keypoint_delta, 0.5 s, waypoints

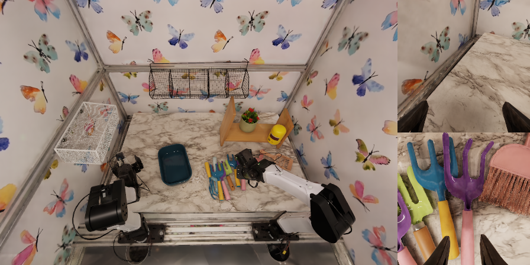R 243 822 373, 6 92 39, 99 -1 -12, 37. L -381 801 430, -44 30 85, 88 -2 47, 93. Camera 902, 0 79 62, 100 0 0

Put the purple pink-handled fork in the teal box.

R508502499503496507494497508
